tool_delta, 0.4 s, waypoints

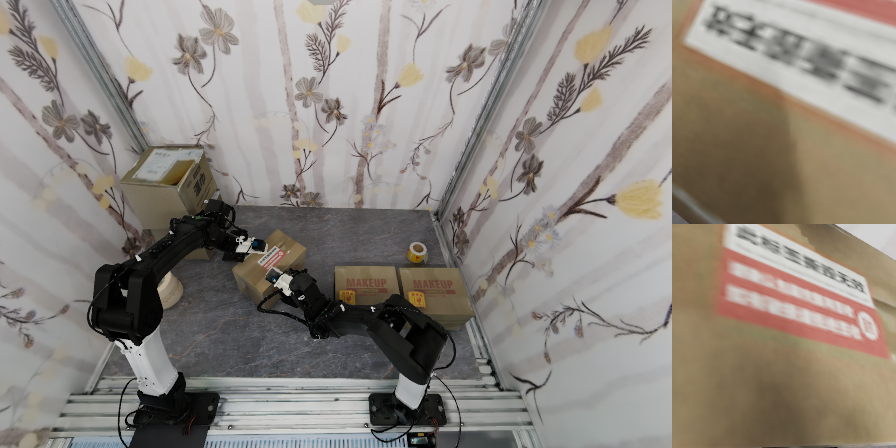R -126 757 446, -51 39 77, 58 -51 64, 41. L -251 749 527, 51 83 23, -13 34 -93, 0. Camera 883, 2 75 67, 100 -3 0

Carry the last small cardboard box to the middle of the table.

R490487483503498500501 L504508496494502501500
